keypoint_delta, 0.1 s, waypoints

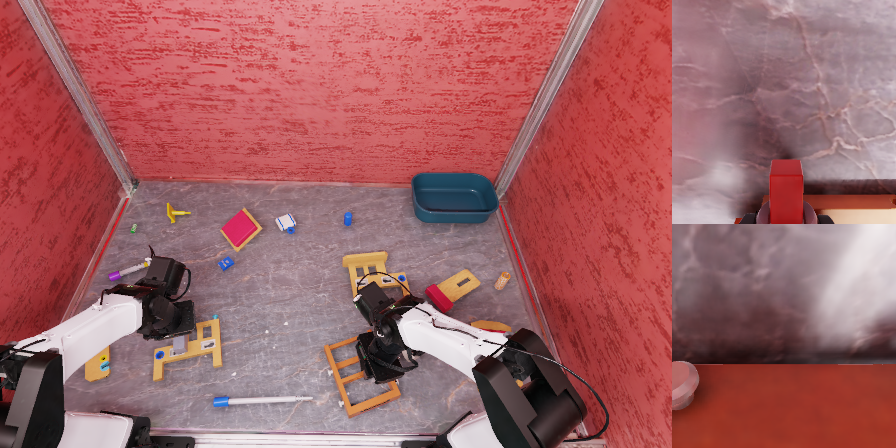R 88 850 277, -23 97 -11, 35 -3 -94, 8. L -338 844 376, -6 96 26, 97 0 24, 24. Camera 872, 2 78 63, 100 -2 0

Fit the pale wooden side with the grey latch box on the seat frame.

R482462515500499520498505537 L501500500489501497509501502
